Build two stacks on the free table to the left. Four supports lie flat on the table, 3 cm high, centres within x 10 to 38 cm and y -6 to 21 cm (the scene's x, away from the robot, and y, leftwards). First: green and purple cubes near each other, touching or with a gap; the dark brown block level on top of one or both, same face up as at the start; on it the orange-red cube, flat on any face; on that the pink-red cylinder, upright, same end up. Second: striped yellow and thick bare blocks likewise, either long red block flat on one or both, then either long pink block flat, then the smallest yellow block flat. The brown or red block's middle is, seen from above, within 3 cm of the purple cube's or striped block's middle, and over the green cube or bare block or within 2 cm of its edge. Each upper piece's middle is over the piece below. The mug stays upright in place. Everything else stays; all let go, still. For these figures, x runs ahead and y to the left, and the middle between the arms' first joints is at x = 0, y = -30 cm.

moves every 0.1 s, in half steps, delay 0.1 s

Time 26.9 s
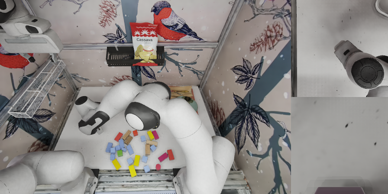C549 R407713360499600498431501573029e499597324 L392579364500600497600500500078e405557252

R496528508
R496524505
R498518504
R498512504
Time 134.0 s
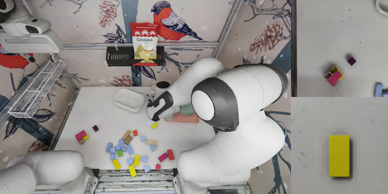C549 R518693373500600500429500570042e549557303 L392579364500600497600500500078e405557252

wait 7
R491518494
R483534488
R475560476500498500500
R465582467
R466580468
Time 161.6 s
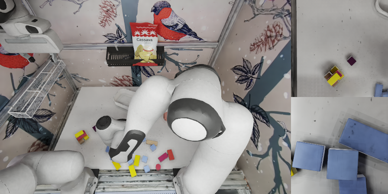C549 R450698322499600502475498597029e527563303 L392579364500600497600500500078e405557252

R494508499
R496508498
R497508500
R499504498
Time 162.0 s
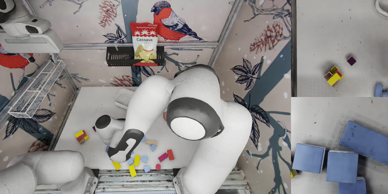C549 R450699322500600500474500597029e527563304 L392579364500600497600500500078e405557252

hold
hold
hold
hold
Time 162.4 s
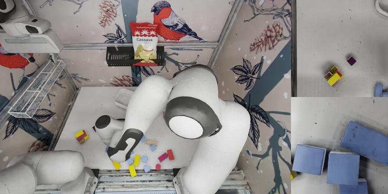C549 R449699322500600500474500597029e526564305 L392579364500600497600500500078e405557252

R483498520501494502500
R464500542501486502500
R445502564500480500500
R436508578500476500500
R431514585499476498500
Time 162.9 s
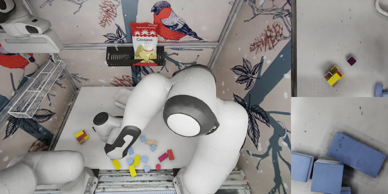C549 R442697329499600499466500594029e524566308 L392579364500600497600500500078e405557252

R446518568500480497500
R445518567503478498500
R442516569503476498500
R437514575506474498500
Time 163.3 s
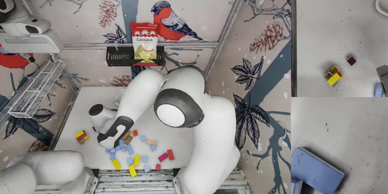C549 R434698338498600497456502590029e520571315 L392579364500600497600500500078e405557252

R447512565506478498500
R446512571506478498500
R443514573506476498500
R437512580508474497500
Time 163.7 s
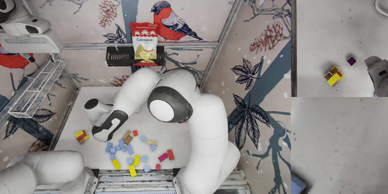C549 R427699346498600497449502586029e517576320 L392579364500600497600500500078e405557252

R447512570508478497500
R443516571508478497500
R440518573508476497500
R435518579508474497500
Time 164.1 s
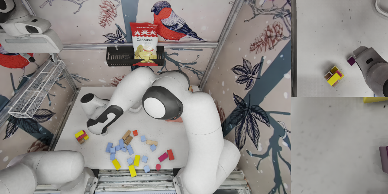C549 R419699355498600497440502580029e514583325 L392579364500600497600500500078e405557252

R447518565508480497500
R455538554509484498500
R465552539509486498500
R473556530509488496500
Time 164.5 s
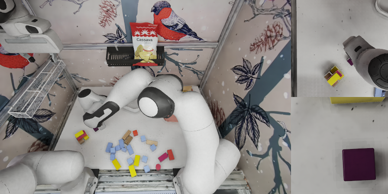C549 R413702363498600496434502575029e510590330 L392579364500600497600500500078e405557252

R480556523509490496500
R485550516510494497500
R488540511512494496500
R490532510513496498500
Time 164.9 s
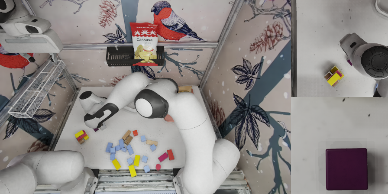C549 R412710364499600494432503573029e508596332 L392579364500600497600500500078e405557252

R490520510513496498500
R490512510512496499500
R490506510513496500500
R492504509513496500500
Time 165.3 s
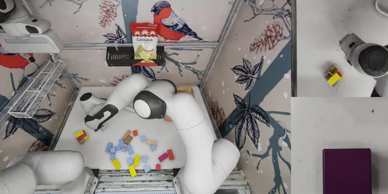C549 R412712364499600494432504573029e506598333 L392579364500600497600500500078e405557252

R492504509513496500500
R492504509513496500500
R493504508510498500500
R495508504507500500500
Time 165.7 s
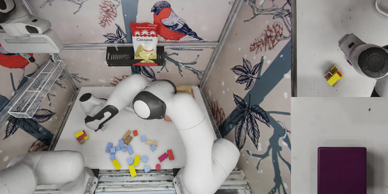C549 R411712365499600498430501571029e506598332 L392579364500600497600500500078e405557252

R497514502
R498516501
R500518503
R500516503
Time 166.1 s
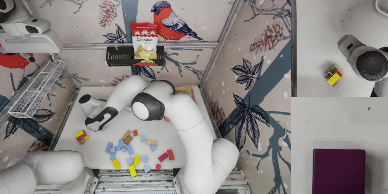C549 R411714365499600500430500571029e505599332 L392579364500600497600500500078e405557252

R500512503
R498508501
R500504500
hold
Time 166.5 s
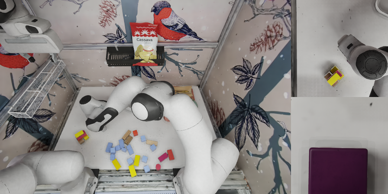C549 R411716365499600500430500571029e504600332 L392579364500600497600500500078e405557252

hold
hold
hold
R500500500500504500531
R500500500500502500531
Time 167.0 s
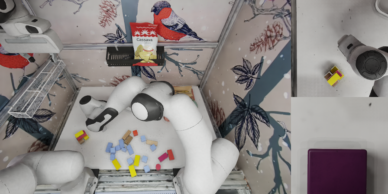C549 R410716365499600500430500572036e504600332 L392579364500600497600500500078e405557252

R500500500500502500523
hold
hold
hold
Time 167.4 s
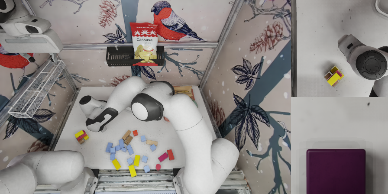C549 R410716365499600500431500572060e504600332 L392579364500600497600500500078e405557252

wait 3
R500486500
R500470500
R503434500
R505402496
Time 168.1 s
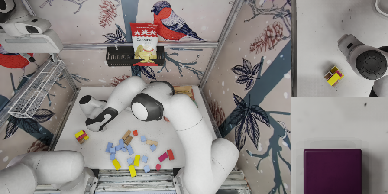C549 R410714366499600501431499573060e505599332 L392579364500600497600500500078e405557252

R545386483499494498511
R587384469496490495511
R621412458494488495508
R641442451494486495500
